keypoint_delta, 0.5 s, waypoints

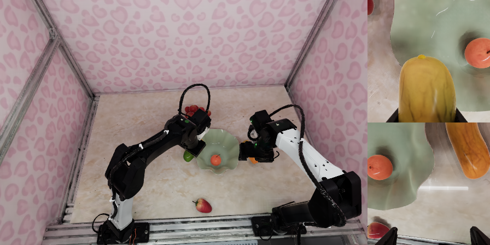R 248 820 382, -17 98 4, 98 17 -1, 78. L 19 841 441, 14 98 16, 78 -1 -63, 48. Camera 949, -2 82 57, 100 3 0

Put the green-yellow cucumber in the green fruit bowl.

R500500500496499500505501500 L585548541493501495506500494
